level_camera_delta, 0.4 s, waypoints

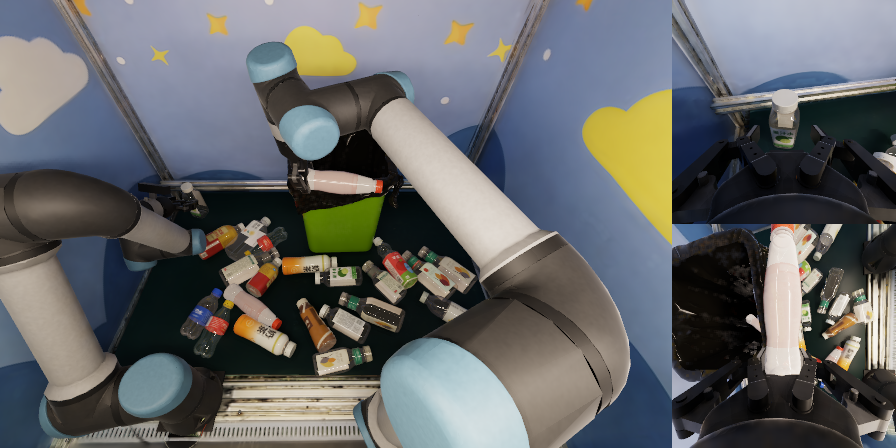R -67 469 528, 12 98 17, -11 19 -98, 49. L -546 764 737, 15 58 80, 98 0 -18, 80. Camera 880, 0 77 64, 100 -1 0

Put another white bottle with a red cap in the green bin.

R520463630507460522461 L500500500500500500501
